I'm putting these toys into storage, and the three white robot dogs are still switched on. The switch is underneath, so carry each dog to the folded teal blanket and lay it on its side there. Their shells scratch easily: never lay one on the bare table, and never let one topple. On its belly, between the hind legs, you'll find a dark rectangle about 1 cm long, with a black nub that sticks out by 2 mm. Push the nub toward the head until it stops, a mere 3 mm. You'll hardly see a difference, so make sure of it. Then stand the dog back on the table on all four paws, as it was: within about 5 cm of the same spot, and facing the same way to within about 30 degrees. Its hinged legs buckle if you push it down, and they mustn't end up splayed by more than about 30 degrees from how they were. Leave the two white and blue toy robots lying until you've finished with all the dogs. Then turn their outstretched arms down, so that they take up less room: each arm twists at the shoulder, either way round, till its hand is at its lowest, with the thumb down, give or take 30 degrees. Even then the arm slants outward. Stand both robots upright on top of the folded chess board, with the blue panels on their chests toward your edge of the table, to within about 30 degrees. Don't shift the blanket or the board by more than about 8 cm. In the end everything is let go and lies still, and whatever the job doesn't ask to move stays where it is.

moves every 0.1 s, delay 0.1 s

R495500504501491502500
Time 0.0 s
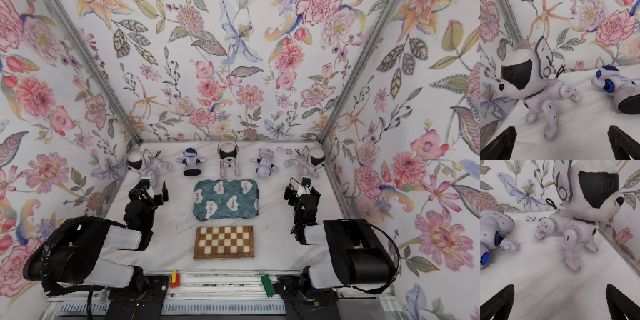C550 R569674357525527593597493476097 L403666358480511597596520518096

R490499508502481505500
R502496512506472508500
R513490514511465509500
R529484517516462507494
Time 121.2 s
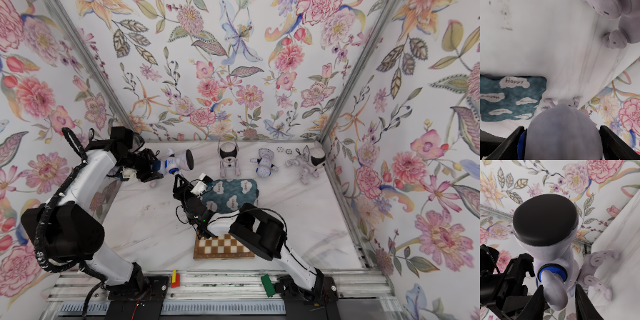C550 R439653355453488587523594525041 L414653366532587538459477588077

R506488491503500506514 L501501497
R510485484504501508500 L500501497
R515486469504498509500 L499501497
R518482457504495510500 L499501497
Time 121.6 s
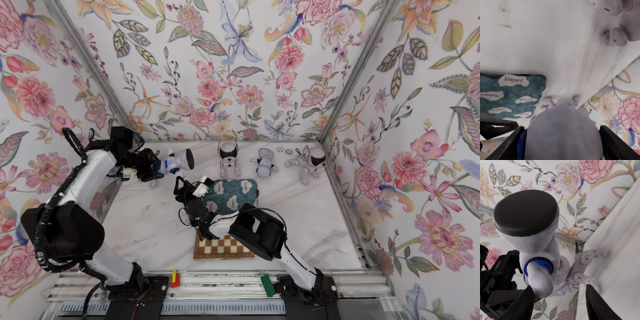C550 R441658354453491588526594524055 L415653366533586538459477588077

R522471450506484512500 L499501497
R524453449508474516500 L499501497
R528443445512462517500 L499501498500501501490
R528442440514453517500 L499501499501503502490
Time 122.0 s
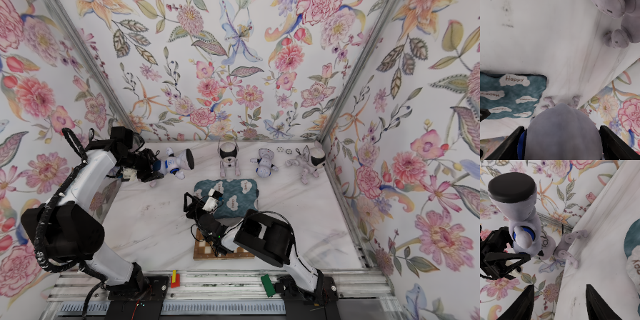C550 R450666340441498581531592524055 L415653365533587537458478588077

R525450431516449512500 L500500494503512508490
R519457421517446506500 L500500488504520513490
R513460417519448504500 L503498474506535521490
R513462419521451504500 L508495460507547527490
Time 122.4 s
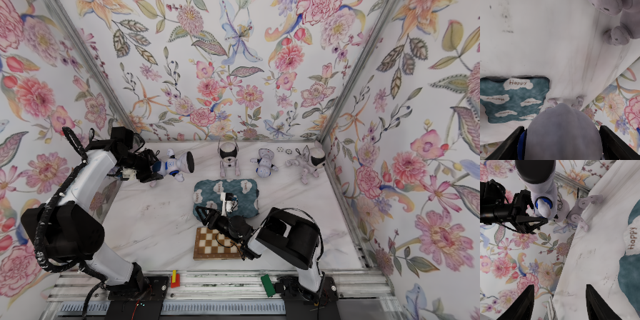C550 R462665324413499549520591537055 L415654364532588535468475591077

R510465442518465506500 L512493448506556530490
R508469463513478507500 L513494441504559531490
R503467479511488510500 L511498440501559530490
R501467488509493510500 L509503440499558530490
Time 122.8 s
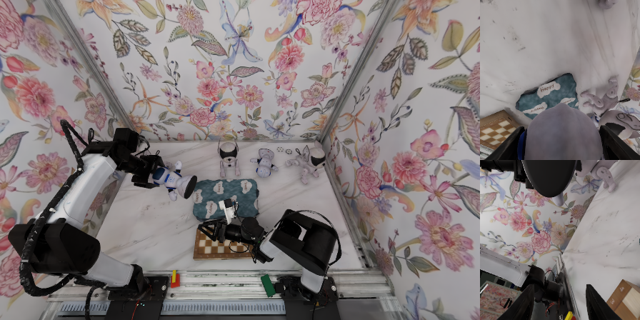C550 R466665310402501519509588547055 L422649349525593527531465588077

R501466493508495511500 L509506441498557529490
R501466495508496511500 L509508442497557529490
R501466496508497511500 L509509445498553526490
R500466495508498511500 L508510449498549525490
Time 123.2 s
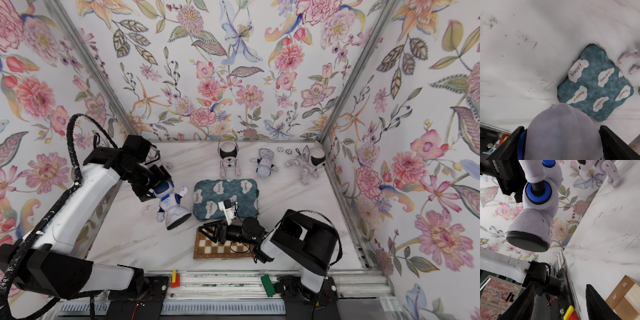C550 R466664309401500516508587548055 L430648333516597518580477555077

R500468496507498510500 L504510459497534519490
R500475498506499509500 L500509469497522514490
R500484498504499506500 L494509482497510510490
R499492500502500504500 L490510488497505509490
